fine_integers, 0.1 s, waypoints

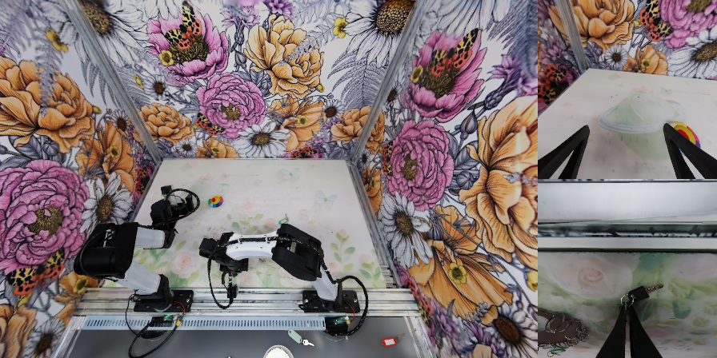R 117 44 18, 8 -3 -100, 0 100 -3, 5. L 394 324 110, 96 7 -27, 9 -99 7, 93. Camera -149 -83 875, 65 1 -76, 0 -100 0
11740,4426,1775,-55,30563,-523,527,39364,32447,10981,-24904,-1823,-19032,9299

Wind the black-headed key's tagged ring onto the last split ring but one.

11995,4692,2693,-21,30394,-256,464,39369,32454,11004,-24895,-1823,-19040,9300
